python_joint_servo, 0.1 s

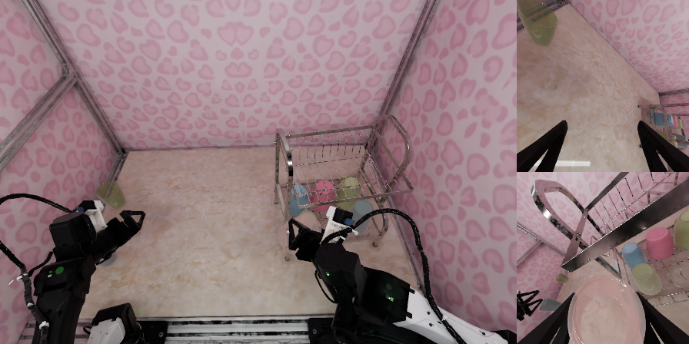R joints 63 26 38 -34 43 52, 194 -185 269, 91 29 -29, 8 -81 -58, 74. L joints 14 37 40 -40 22 -32, 245 297 208, 80 -18 -57, 26 -75 60, 93. Camera -132 -77 875, 64 1 -76, -1 -100 -2
right.servo_j([1.102, 0.457, 0.670, -0.597, 0.750, 0.913])
right.gripper.move(0.074)
left.servo_j([0.242, 0.648, 0.697, -0.693, 0.379, -0.550])
left.gripper.move(0.093)

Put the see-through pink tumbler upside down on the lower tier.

right.servo_j([0.846, 0.357, 0.605, -0.673, 0.541, 0.667])
right.gripper.move(0.033)
left.servo_j([0.333, 0.694, 0.732, -0.823, 0.289, -0.366])
left.gripper.move(0.094)
